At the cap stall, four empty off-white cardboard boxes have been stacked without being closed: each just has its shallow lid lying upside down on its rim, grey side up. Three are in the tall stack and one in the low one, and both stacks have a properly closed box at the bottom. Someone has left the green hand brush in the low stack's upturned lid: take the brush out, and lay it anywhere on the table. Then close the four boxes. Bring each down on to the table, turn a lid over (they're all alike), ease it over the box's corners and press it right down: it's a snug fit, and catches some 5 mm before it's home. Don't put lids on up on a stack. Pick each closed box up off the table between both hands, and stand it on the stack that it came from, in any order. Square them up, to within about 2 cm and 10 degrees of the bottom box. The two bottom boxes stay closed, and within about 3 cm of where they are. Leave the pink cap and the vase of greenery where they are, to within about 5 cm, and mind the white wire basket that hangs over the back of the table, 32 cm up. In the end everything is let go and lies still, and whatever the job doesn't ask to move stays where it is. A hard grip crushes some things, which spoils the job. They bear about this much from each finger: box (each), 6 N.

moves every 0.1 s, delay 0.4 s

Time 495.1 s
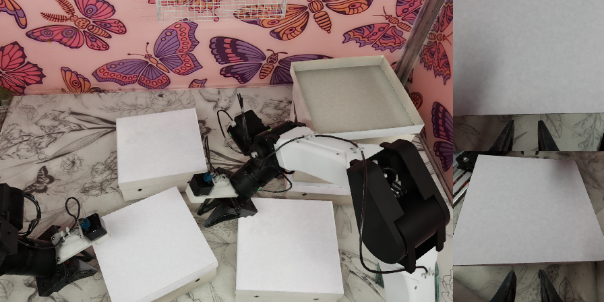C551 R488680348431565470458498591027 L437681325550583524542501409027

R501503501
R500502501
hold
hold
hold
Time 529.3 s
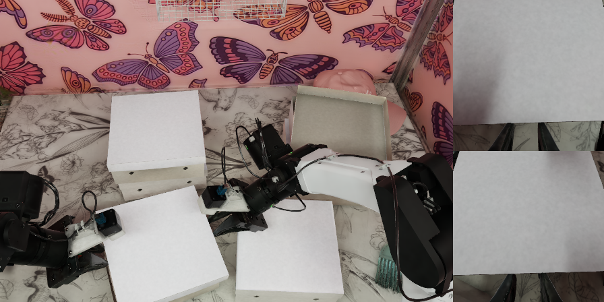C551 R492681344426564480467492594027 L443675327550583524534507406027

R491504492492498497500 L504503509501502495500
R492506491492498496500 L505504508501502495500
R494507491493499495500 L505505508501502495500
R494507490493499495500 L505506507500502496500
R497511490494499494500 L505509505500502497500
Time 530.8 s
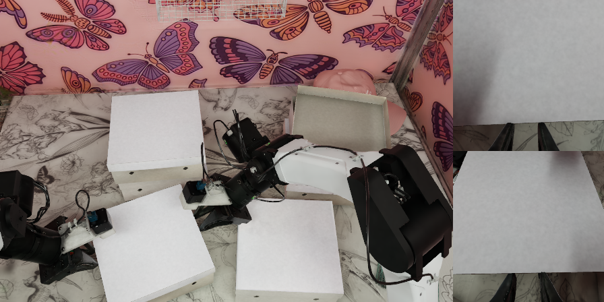C551 R485682348430568478464494593027 L437683329548586518535500406027

R515506494494502495500 L495503499498498502500
R514506494494502495500 L495503499499498502500
R514506495494502495500 L495503499499498502500
R514505495495502496500 L495503499499498502500
R511504496496501496500 L495503499499498502500
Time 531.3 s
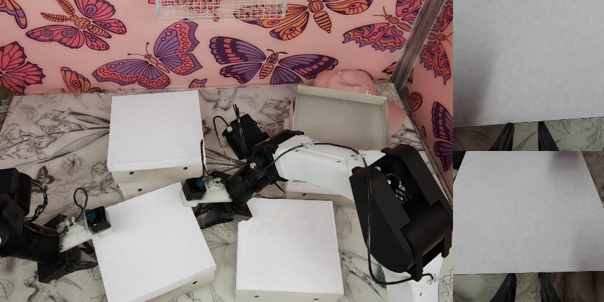C551 R486681348431568477464495593027 L437681329550585517534499406027

R507503496497501497500 L496503499
R504503496 L497503499
R502502498 L497503499
R501502499 L498503499
L498503499
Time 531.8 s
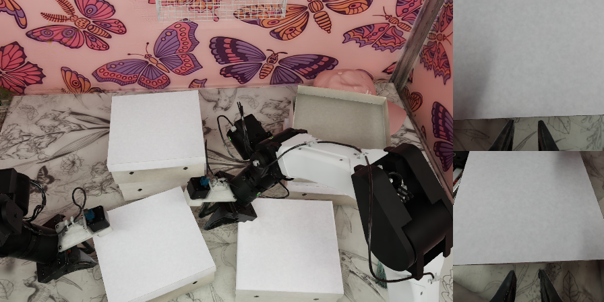C551 R489682348432569475465500594027 L437681329550585518535499406027

L499502499
L500502499
hold
hold
hold
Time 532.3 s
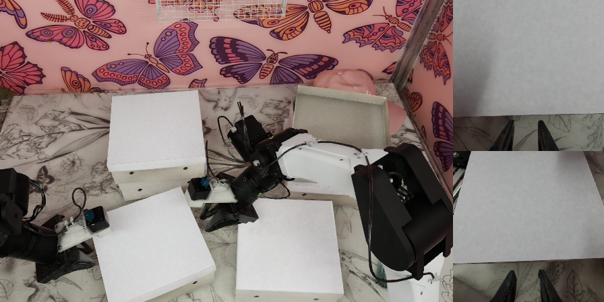C551 R489682347433570474465501594027 L436681329548586518535499406027

hold
hold
R503498502501501498500 L498497498498499501500
R506497502500502496500 L496495495497498502500
R509489498507503487493 L496487502497500510493
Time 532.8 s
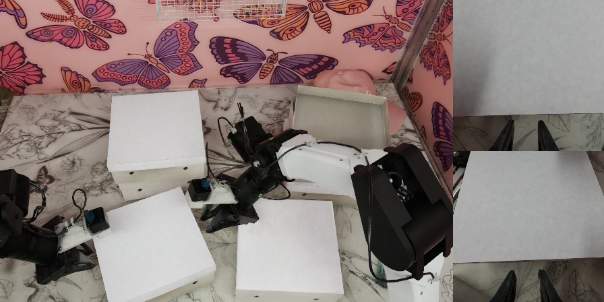C551 R489682347434570474466502594027 L436682329548586517535499406027

R511481493514504479493 L496478512499502518493
R505476482526504473485 L504474530505505526485
R498477471534503469489 L509480540509504531489
R494493462535501472491 L513494541510502530491
R494508464533501476500 L514502544513499526500
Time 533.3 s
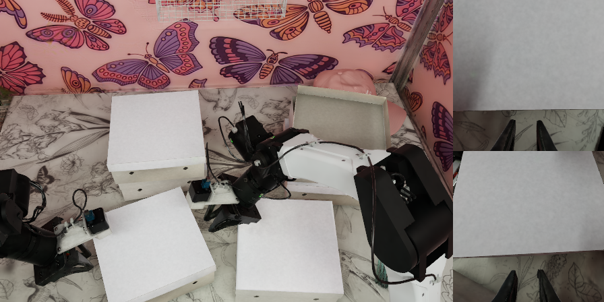C551 R492682347438575478467500594023 L435681328544589515536498407023

R497520480523503484494 L509507536512498518494
R496520494515503491500 L507508529510498510500
R495514507509504497500 L503506522508497505500
R494511511506504500500 L502507516505498502500
R492512509504503501500 L502508512504499501500
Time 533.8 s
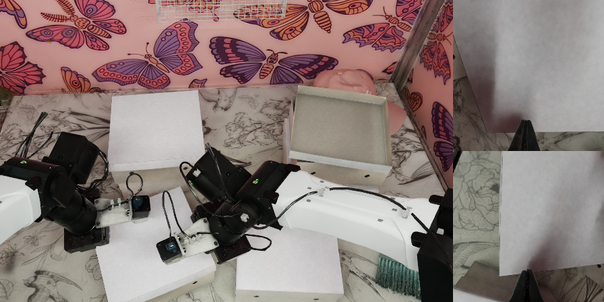C551 R488677327465593511454473584000 L443679340512598517519514403000

R491515507 L502510509
R490519507 L503511509
R489522507 L503513510
R489526506 L503519510
R490530506 L503524511
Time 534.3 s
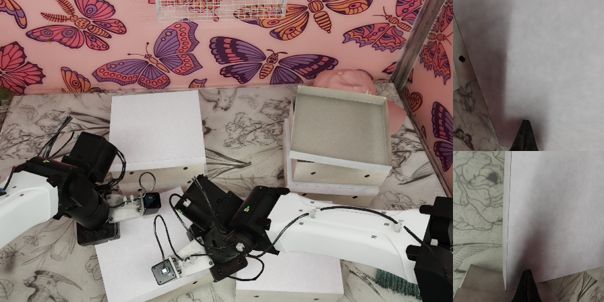C551 R488679328467592519456467583000 L443682345508597522521519404000

R493528504499501498500 L502526509501500501500
R494532503498501497500 L502528508500500501500
R497529501498501496500 L501524504499500502500
R500527499497501495500 L500522501497500502500
R505516494497501495500 L499511497497500502500
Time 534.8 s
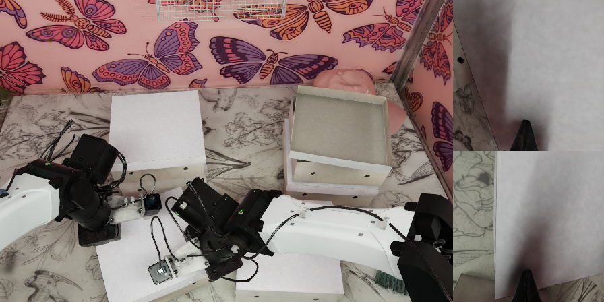C551 R486682330466592520456466583000 L444683345508597523521520404000

R510505490496500494500 L498500494496500502500
R514495489493501495500 L496489489496497499500
R518486488491501496500 L493481484495493496500
R519481501485505499500 L486475475496483487500
R514476516480508504500 L481470473499473478500
R507481537476512509500 L482480471502464468500
R503493544472512511500 L487495468502461462500
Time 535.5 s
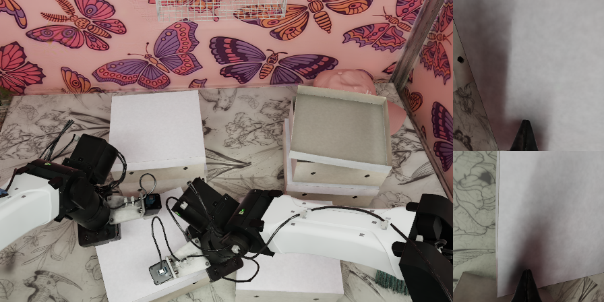C551 R488682329468593518455468584000 L443682344508597521522519404000

R497519540469509512500 L499515473502462457500
R492534535467507514500 L508523486505464453500
R486541520472503514500 L513528497506472460500
R481541510478501513500 L513526505507480467500
R482531499486499509500 L511515510507490479500
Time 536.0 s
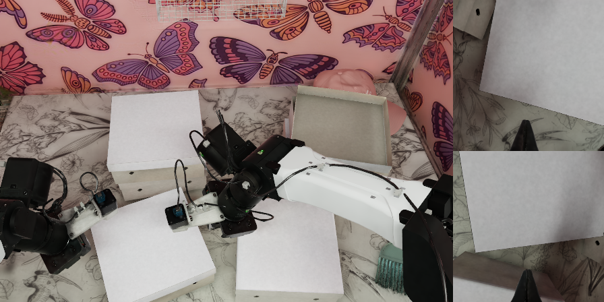C551 R493674343463593504472485595000 L434677331526591531564508424000

R482521496492498507500 L507509509505495488500
R486510498495499505500 L504498511506499494500
R488506498497499504500 L503494510506500497500
R491507497496499503500 L502493509505500498500
R492507497496499502500 L502494507504501498500
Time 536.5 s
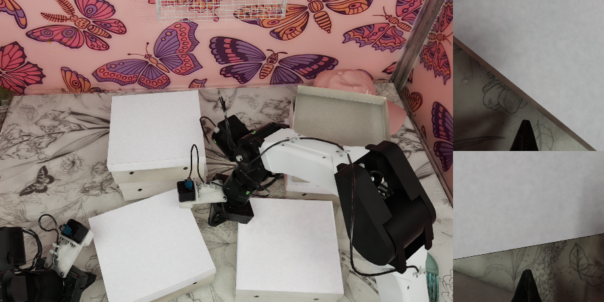C551 R492690351455587481480511597000 L436693324545577544585478452000

R492508496496499502500 L502495506504501498500
R493508496496499501500 L502495505504501498500
R494506497497499501500 L501496504503501499500
R495502499 L500497503
R497498501 L500498501
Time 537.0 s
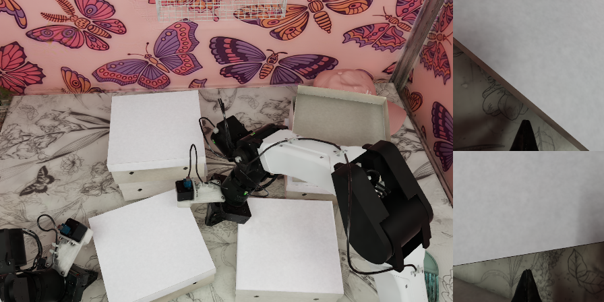C551 R491690351452586480480511597000 L436693326547575547585477452000

R498497502
hold
hold
R501502499
R502502499
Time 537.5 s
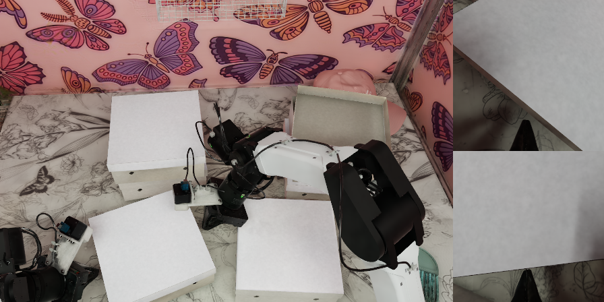C551 R489692350452585477478514597000 L436692327548573548584476451000

R502502499
R501502499
R501502499
R501501499
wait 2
R498500499500501500500 L499500502500499501500
R495500498 L498499504501498502500
R489499496499501501500 L502498505
R485498494499501502500 L505498506
R482496493499500504500 L510497504500500499500
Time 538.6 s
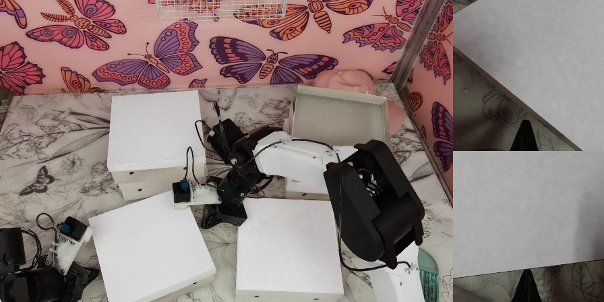C551 R489692351451584477479514597000 L437692327548573548584477451000

R481493493499498506500 L510497503500501497500
R485489493499499506500 L508494499499500496500
R484484491498498507500 L510490496498502495500
R486473488498500507500 L511480490497502495500
R487463485498502508500 L512472486496502495500
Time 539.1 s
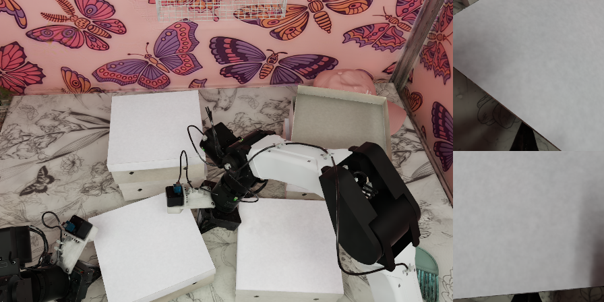C551 R486692348452584476479516597000 L439692327548573548584478450000

R490447478498505510500 L514459482498503494500
R493433472498508513500 L515454477498503494500
R497423468497511514500 L516448477498505493500
R499421468496514515500 L517446478498506493500
R498422478495515516500 L515443492499507493500
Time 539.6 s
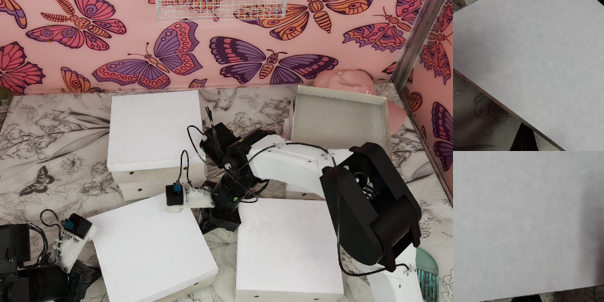C551 R486690347452584476484519597000 L440686325549573547583476450000

R497425488495516516500 L514440504501508492500
R493431507495517516500 L511444523502508492500
R490435521496517516500 L510447536503508492500
R486437537498517518500 L508456546503509492500
R484441544500516518500 L507461552504509493500
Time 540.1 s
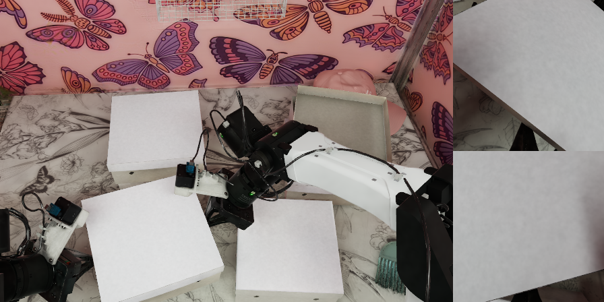C551 R490667340442580486501518598000 L443663322552570549581478446000

R483454549500514518500 L508470557505509493500
R483467553500514516500 L509476560506509494500
R484477555500513516500 L510483561506509494500
R484480556501512516500 L511486562507509494500
R484481556502511516500 L511491562506509494500
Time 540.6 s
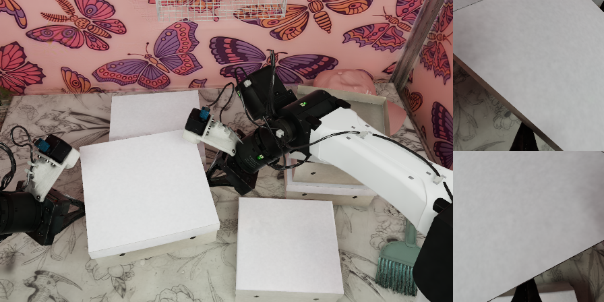C551 R490647354430572502527524593000 L441646341557570544577473443000

R484482557503510515500 L512495562505509494500
R484482558504508515500 L512496561504508494500
R484482558505507514500 L512497560503508495500
R484483554506505513500 L513498556503508495500
R484484550506504512500 L513501552503507495500
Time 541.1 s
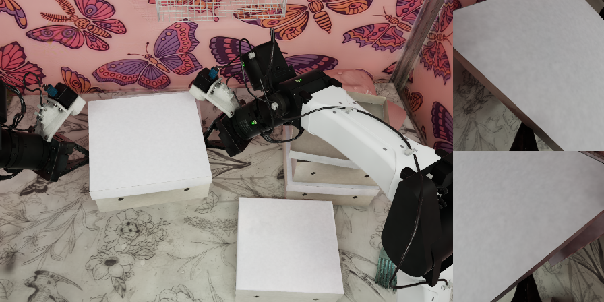C551 R488648374426567512542532585000 L439645363560568542574472439000

R484487541507502511500 L514506540502507495500
R484490535507501510500 L515510533502506495500
R485492523507499509500 L516512522502506495500
R485493517508498508500 L516513516502506496500
R487491510508497507500 L516512508501505496500
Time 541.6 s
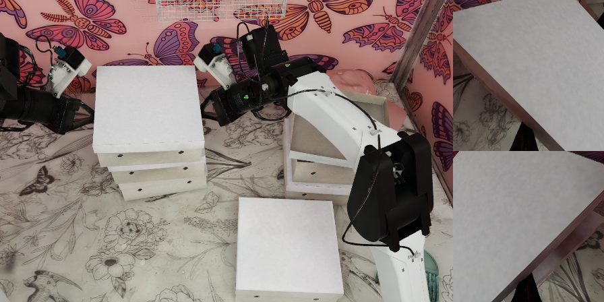C551 R485651396424561521551536578000 L436646388562567542572473436000

R487492507509496506500 L515512505501505496500
R493496506507498504500 L512512501500504498500
R498500506506499503500 L508516499498503499500
R505499508505500502500 L502515497497502499500
R513494511504502501500 L496513497496501500500
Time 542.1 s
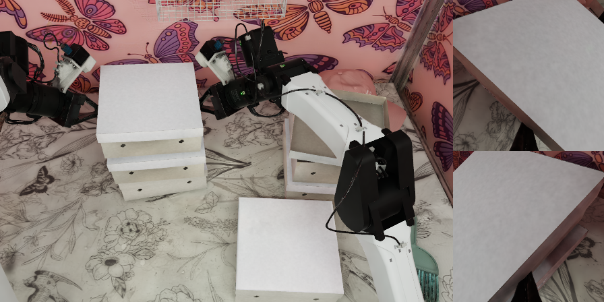C551 R484655404423558525553538576000 L435651396562566542572473436000

R514486512505502501500 L494508498497500500500
R513482512506502501500 L495504499
R511482511506501501500 L496503501
R507483509507501502500 L498503502
R505486508506500501500 L501505501
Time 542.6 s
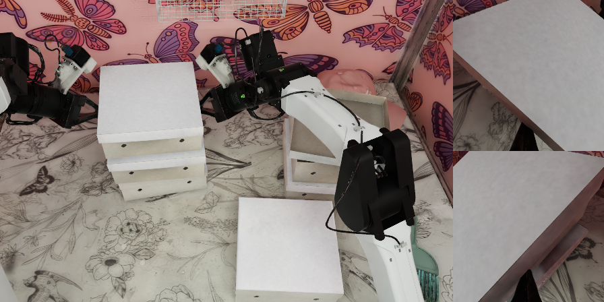C551 R485658404422558524553538576000 L435653396562567541571474435000

R504489507506500501500 L501506500
R504488507506500501500 L501506501
R504488507506500501500 L501506502
R504489507506500501500 L501505502
R502489506506500501500 L501503501
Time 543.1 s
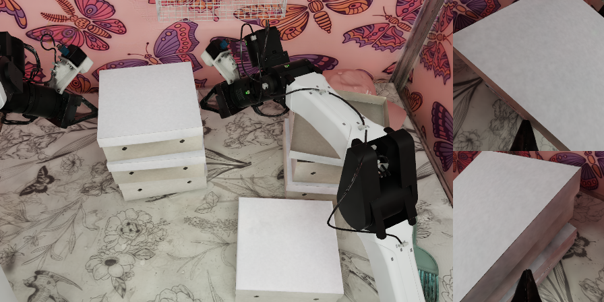C551 R487656405423558525553538575000 L433652395562567541571474435000

R500490505505500501500
R499491502503500501500
R499492501
R499494500
R500496500
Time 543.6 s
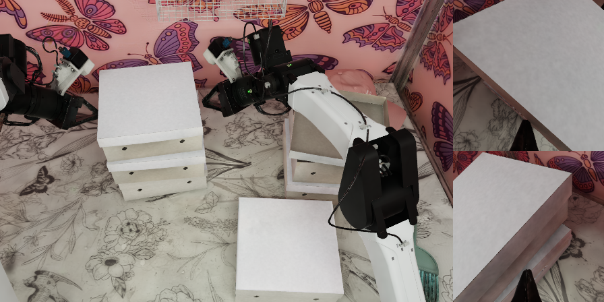C551 R488656407422557527553536576000 L434654396562568539571472435000

R500497499
R500498499
R500498499
R500498499
R500498499
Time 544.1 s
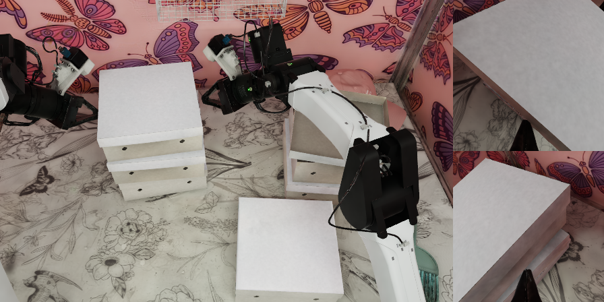C551 R487654408422556528553535577000 L434653396563567539571472435000

R500498499
R500498499
R500498499
R500498499
R500498499
R500498499501500500500 L498498496499500499500
R500497499502499500500 L495497492497499499500
R516499496503500498500 L490484488494495499500
R530503494503500496500 L486470485493491499500
R552506488503501494500 L495458487494489498500
R568506488503503492500 L506453486494488498500
R576506484502503492500 L523455487494490499500
R575503481502503492500 L534460490494492499500
R573504477500502491500 L548470492493496499500
R571506473498502491500 L552478494493497499500
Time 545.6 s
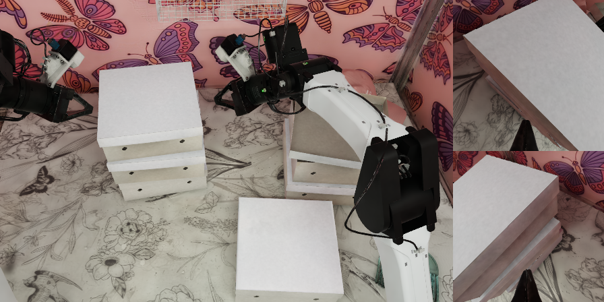C551 R498652405424558531555531577000 L431646394562568540574467441000

R570507473497502491500 L557485497493498499500
R569508471496502492500 L561494501492499499500
R567509472495502492500 L565504505491499499500
R565510472494501493500 L567511507491499499500
R560512473494500494500 L568515507492498499500
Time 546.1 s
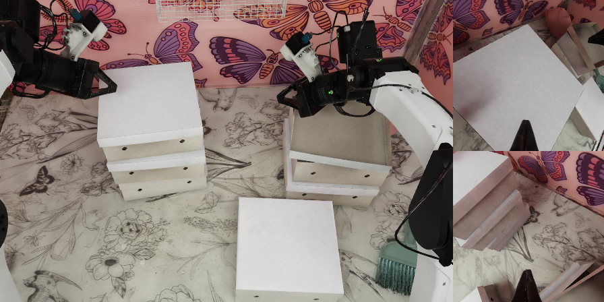C551 R530647401433562542565521573000 L449631392563567540574464443000

R557513475494499494500 L569514510494497498500
R551512478496497494500 L569515512495496497500
R548509481497495495500 L569517515496495497500
R543514485498493495500 L569522516497494496500
R540521488497491496500 L568526517497493495500
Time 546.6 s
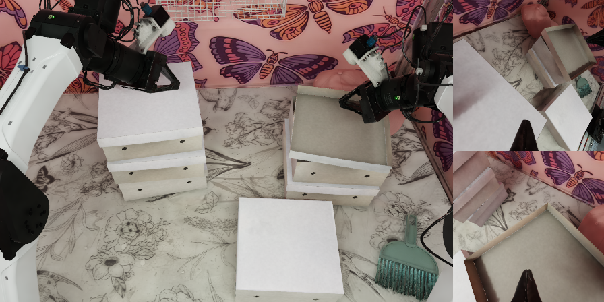C551 R563645394445569547574513567000 L483632393569567528567456440000

R533537493495488497500 L566532516497491493500
R529547496494485498500 L564534518498489492500
R519556501494482498500 L557542516498488492500
R513559504495480499500 L551551514497487492500
R503559506495481500500 L536557511496488495500
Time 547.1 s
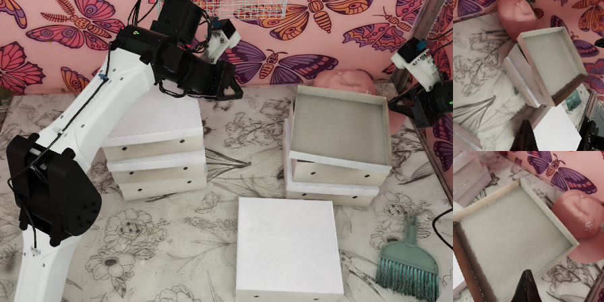C551 R583642391451571551573502568000 L510640395572565523564449442000

R498558506495484502500 L526556511496489497500
R495549500494489504500 L515542510498492498500
R494539497494493505500 L508531510500493499500
R494528496495496505500 L503518510501494500500
R493524496494497506500 L502511509502495500500
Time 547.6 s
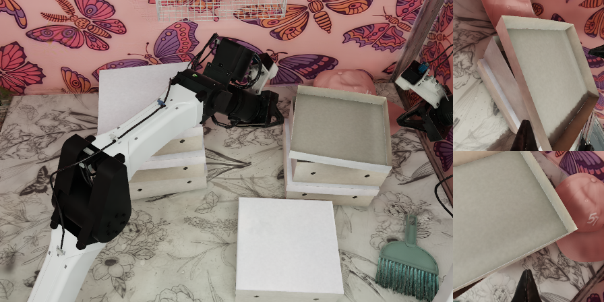C551 R592660394448575540558498581000 L532662395575562523565441452000

R493525494493498506500 L501509508501496501500
R493524494493499506500 L500510507501496501500
R493525494492499506500 L500510506501497501500
R493524493492499506500 L500509506501497501500
R494521494493499506500 L499510505500497501500
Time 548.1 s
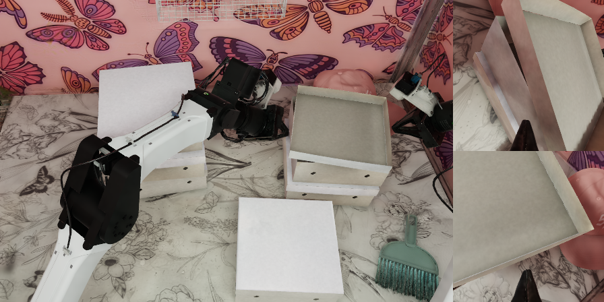C551 R592664395447575538554496584000 L534667396575561525565439455000

R496515494494499504500 L499509503
R497507496497499502500 L499506501
R498500497 L499502500
R499498499
R500498499
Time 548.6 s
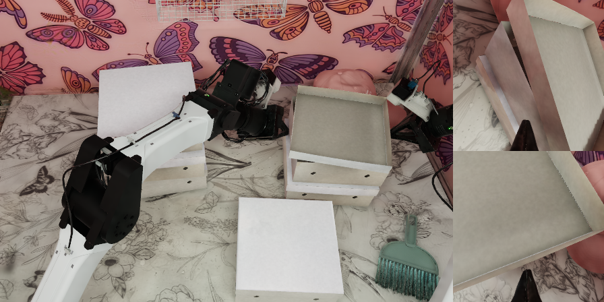C551 R591669395444575535554501584000 L534669397574561527566440456000

L500498499
L500497499
L500498499
L500497499
L501497499
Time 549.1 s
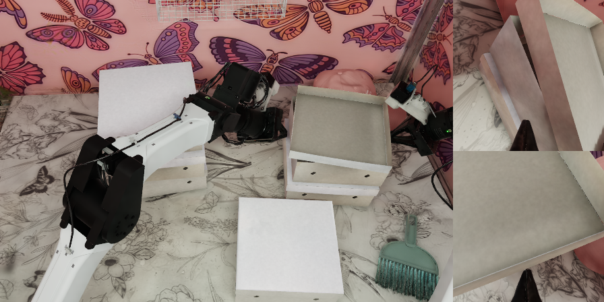C551 R590670394442575532553504585000 L533671398573562528567440457000

L501497500
L500497500
L500497500
R498498502 L502498499499499500500
R496498503 L504499498498499501500
R491497503501500501500 L510498497498499500500
R486497503501499502500 L515495496499500499500
R480495501500498504500 L519495492500502497500
R476492499500497506500 L520497489500504497500
R478486497500498506500 L515494492500503497500
R478482495500497506500 L513488492501503497500
R474476490500496506500 L509480487502502496500
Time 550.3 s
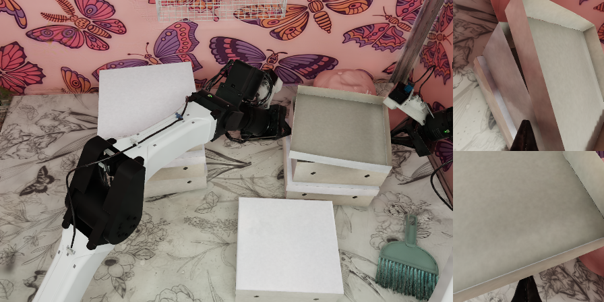C551 R589671394441575531552505585000 L536668397574561528566439457000

R470469485501495506500 L505473482503501496500
R463466477503493506500 L496468470503500495500
R457467470504491506500 L489460460504499494500
R452474464503489506500 L483459452505498494500
R451481462502488506500 L480458452507498493500
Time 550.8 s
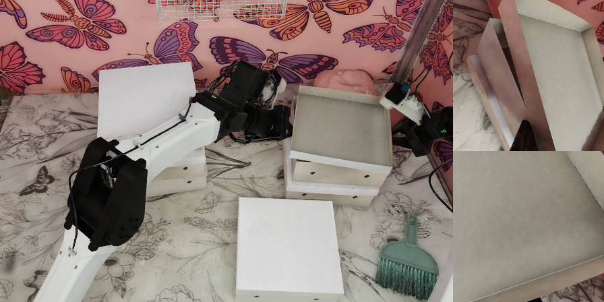C551 R587670393440574530551506586000 L537668396574561528567439458000

R449487460501488506500 L477462454507497492500
R448490459501488506500 L475467456507496492500
R448490461502489506500 L473471458506495493500
R448490464502489506500 L472473458506495493500
R447490468502489506500 L469475459505495494500
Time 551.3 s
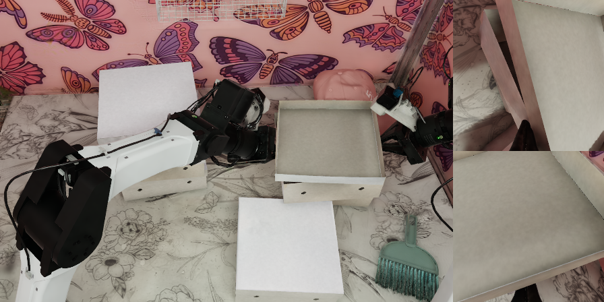C551 R575663380436573525543506590000 L525666378570565529571440464000

R445490471502489505500 L466477460505495494500
R443491473502489505500 L462479464504495495500
R442490475501490505500 L460481466504494496500
R440490479501490504500 L458483468503495497500
R438490481500491504500 L455487468502495498500
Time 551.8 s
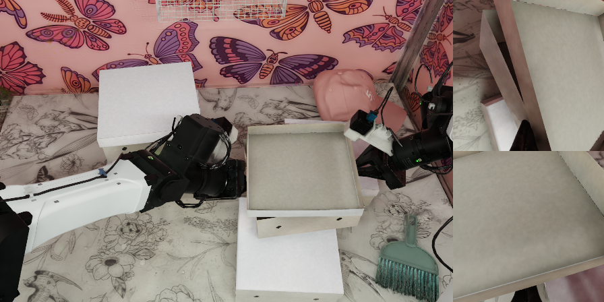C551 R559662364432572515530509595000 L509664357567566534575441469000

R435491484500490504500 L453490469501496499500
R434492485499490503500 L452491470501497499500
R433493487500490503500 L452491472501498499500
R432493489500491502500 L452492473501499499500
R431493491500490502500 L454494473
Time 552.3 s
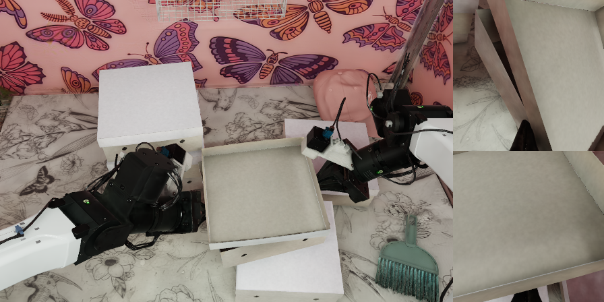C551 R535660354430571504512506599000 L487662340562567541578442476000

R430493495501490502500 L456496472501505499500
R428496500502490502500 L459499472502507499500
R428499500503489502500 L461501473503509499500
R431509502505489502500 L464509479504509499500
R434517502506488502500 L468517484504508499500
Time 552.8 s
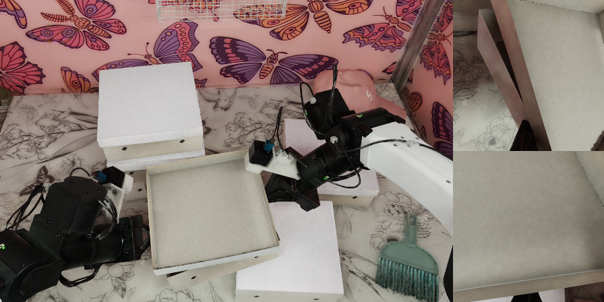C551 R513660347431572493497507600000 L466661330557568547581444484000

R449530503506490502500 L482529489504509500500
R462537506507492501500 L494535493505510500500
R479538508507495502500 L509535495505512498500
R486538505506496502500 L514530499506510496500
R491534501505497502500 L516519502507509496500
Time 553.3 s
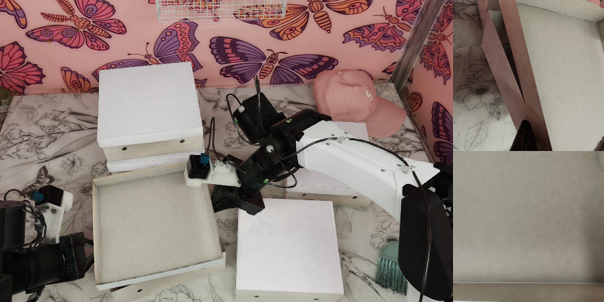C551 R490666344436574482481507598000 L444665326549568555584446492000

R492529501504498502500 L516513504508509496500
R490521501504498503500 L513506505508508495500
R488516502503497504500 L511503506507506495500
R490514502503498503500 L509501503505506496500
R493514502502498502500 L508503500503505497500
